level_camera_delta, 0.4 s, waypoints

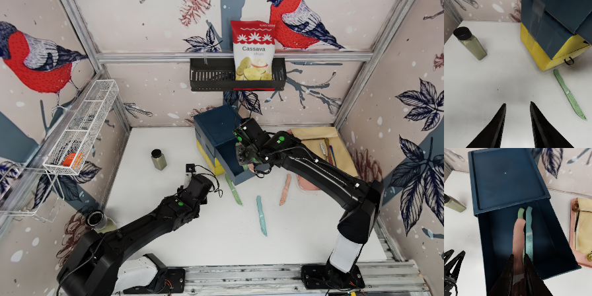R 90 624 493, -15 78 61, 97 0 24, 18. L -105 759 426, -7 66 75, 100 1 8, 35. Camera 883, 0 77 64, 100 -1 0

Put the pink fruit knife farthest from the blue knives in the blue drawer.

R476525515490502517482 L500500500500500500501
